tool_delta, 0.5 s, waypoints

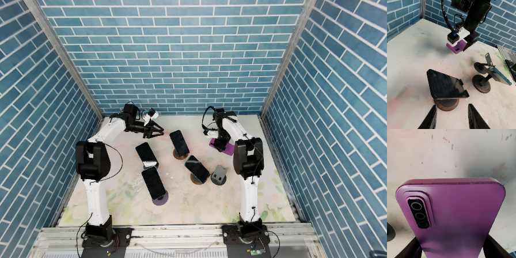R 165 811 559, 10 99 4, 49 -8 87, 71. L -177 702 577, 92 38 4, 17 -31 -94, 39. Camera 884, 0 76 65, 100 1 0

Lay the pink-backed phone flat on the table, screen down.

R487479518510491499489 L494499503498500494499
